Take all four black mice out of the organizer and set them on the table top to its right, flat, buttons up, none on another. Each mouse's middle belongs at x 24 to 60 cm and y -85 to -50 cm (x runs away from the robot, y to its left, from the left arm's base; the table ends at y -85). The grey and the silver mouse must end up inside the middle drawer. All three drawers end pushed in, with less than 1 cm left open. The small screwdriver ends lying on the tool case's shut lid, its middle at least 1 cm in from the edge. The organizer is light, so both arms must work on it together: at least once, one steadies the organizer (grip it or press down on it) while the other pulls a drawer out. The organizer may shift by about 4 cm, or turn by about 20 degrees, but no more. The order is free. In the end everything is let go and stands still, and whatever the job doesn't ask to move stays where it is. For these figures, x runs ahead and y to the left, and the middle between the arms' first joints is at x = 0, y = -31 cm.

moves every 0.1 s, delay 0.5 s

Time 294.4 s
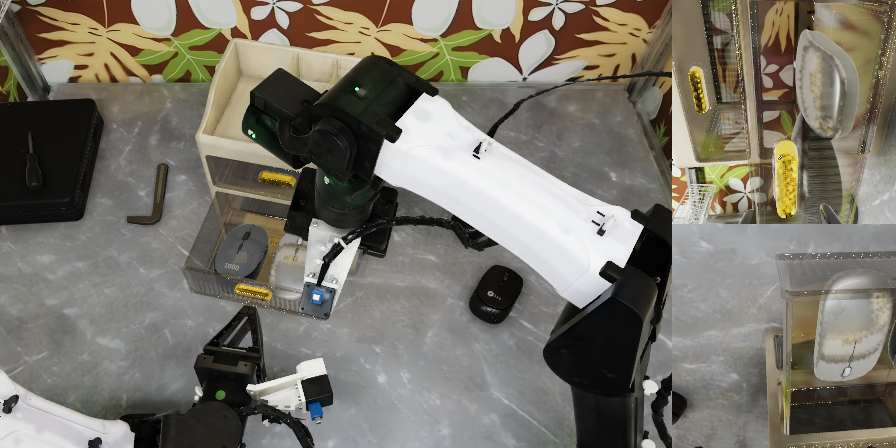C555 R501641345495598521404489525062 L475661331518508598498600492028

hold
hold
hold
hold
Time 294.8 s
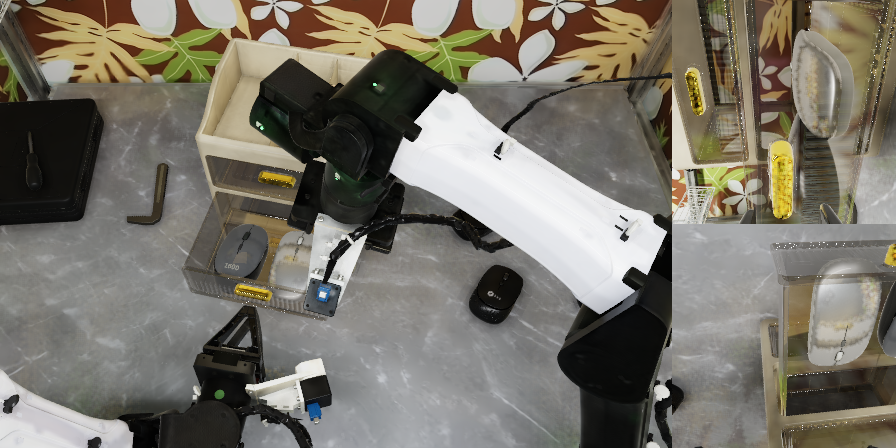C555 R501639345492597524404486524062 L475662331518508598497600492028

L502499509
L504499517
L507499526
L513497528
L519493534501504498500
L523491538502505497500
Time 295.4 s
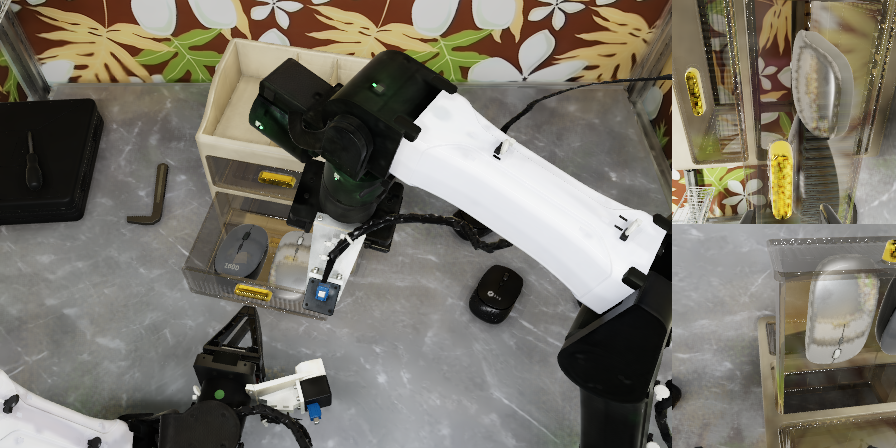C555 R501639345492597525404486524062 L474662332518508598497600492028

L524491542502505496500
L524491542502505496500
L521491528502506497500
L520491526502506497500
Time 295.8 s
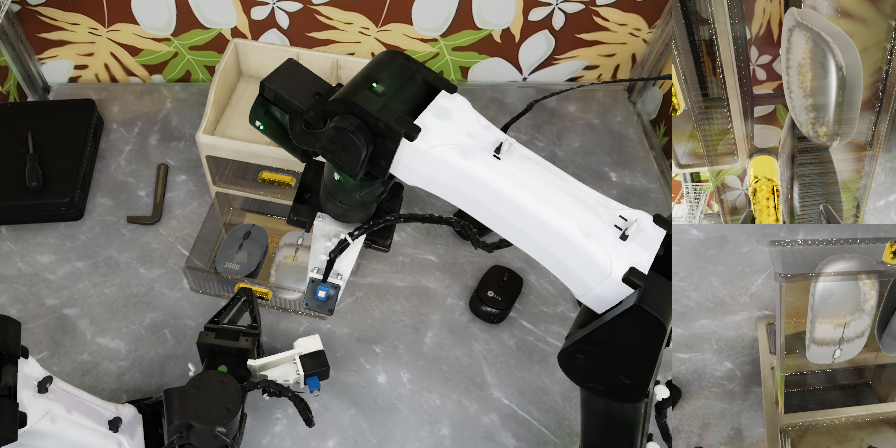C555 R501639346492597525404486524062 L473664341513510599494599490028

L519493528501506498500
L518495531501504498500
L517495529501504498500
L515498521500504499500
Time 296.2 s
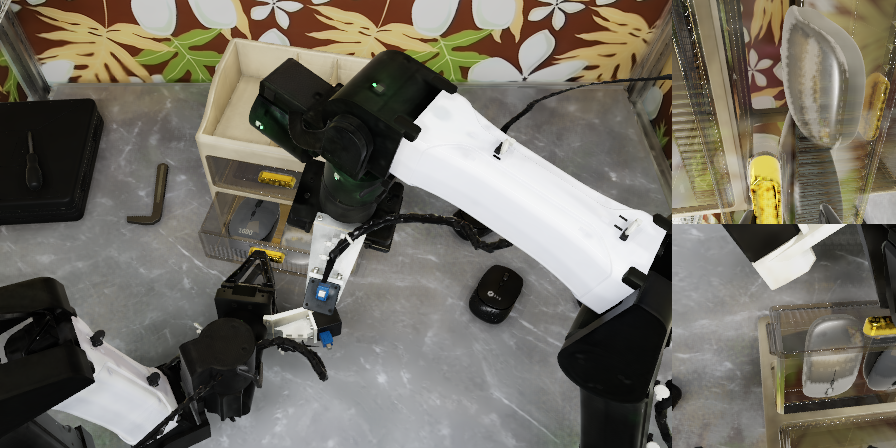C555 R501639346492597525404486524062 L477663355513510599495599490028

L513498517500504500500
L512499511500503500500
L510500507
L508501503
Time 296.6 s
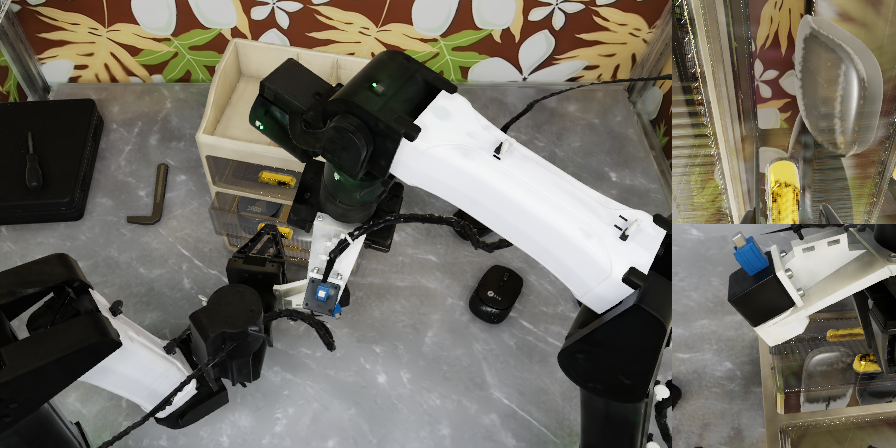C555 R501639346492597525404486524062 L480662363515509598497600491028

L506500503
L504500497
L503500491
L500500481
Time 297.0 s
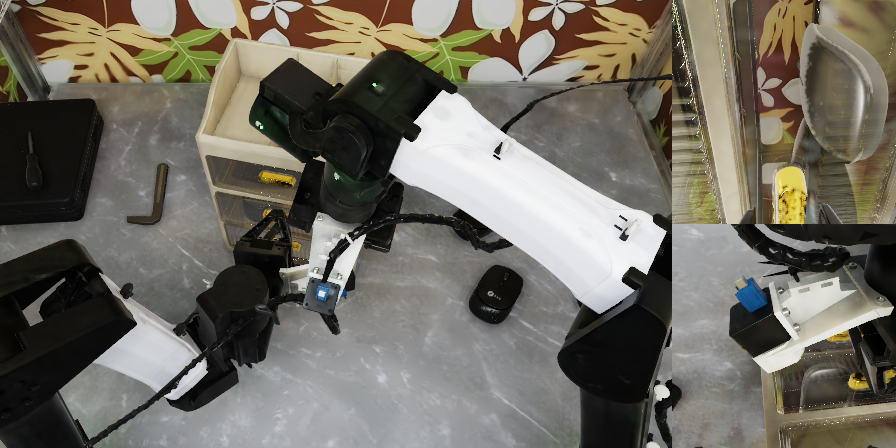C555 R501639346492597525404486524062 L482661367517509598497600492028

L497501475
L495498473
L494495480
L493494484501498498500
L494494487501497498500
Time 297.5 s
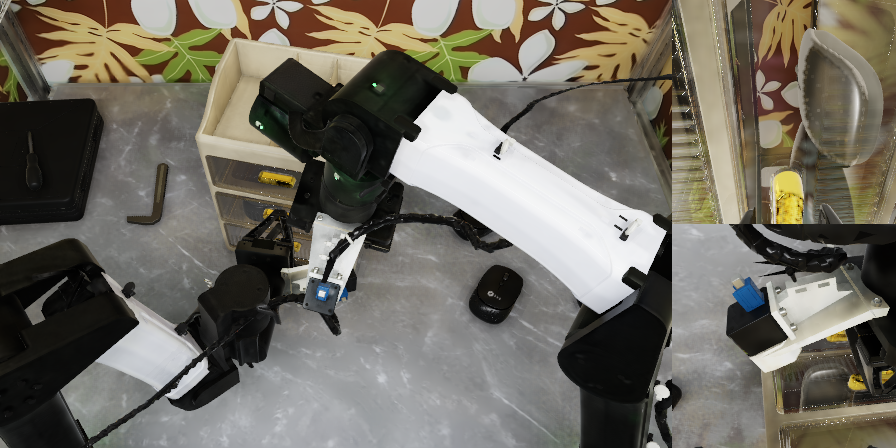C555 R501639345492597525404486524062 L482663364519510598496599491028

L495494488501498497500
L495497488501498498500
L494498488
L495497488501498498500
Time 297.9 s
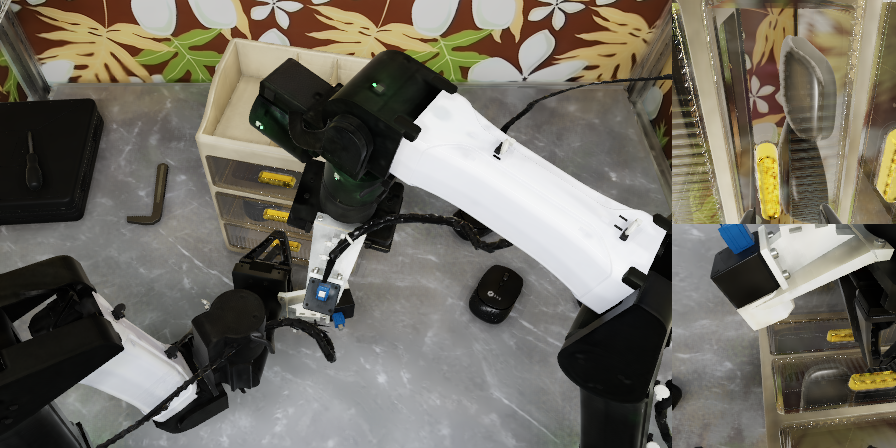C555 R501639345492597525404486524062 L482663359520511597494599490028

L496494490501498497500
L497495493501498497500
L497495495501498497500
L497497496500498497500
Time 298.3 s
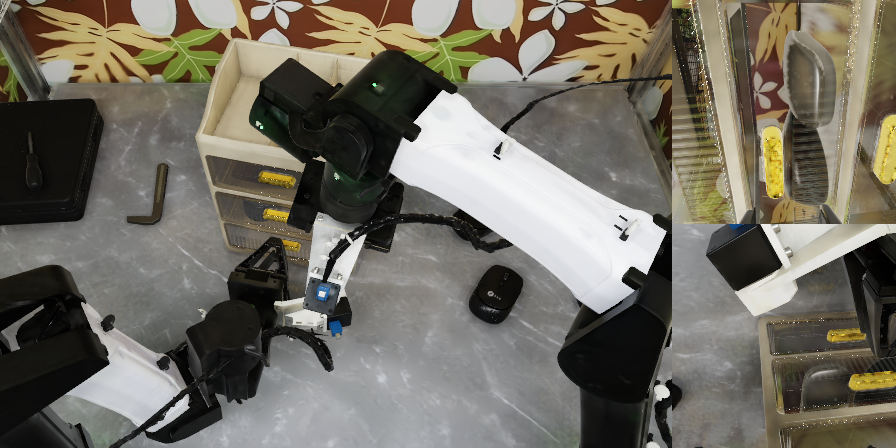C555 R501639345492597525404486524062 L481663355519510598494599491028

L497498497
L498498497
L498499497
L498498497
